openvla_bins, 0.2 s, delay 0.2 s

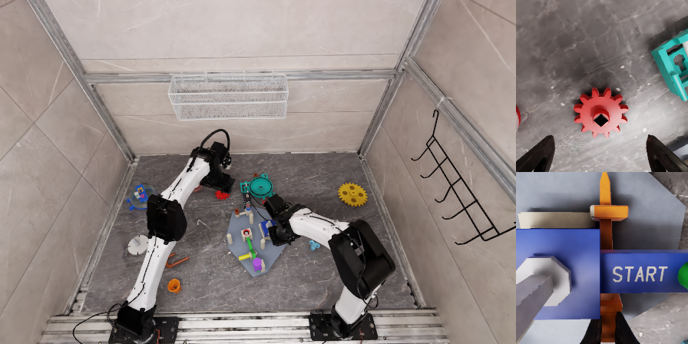R 90 250 917, -2 47 88, 95 -26 17, 13. L -160 70 1034, 7 51 86, 93 27 -24, 82. Camera 896, -1 -64 -77

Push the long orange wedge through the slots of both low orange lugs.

128 127 128 129 127 128 0 128 128 128 128 128 128 229
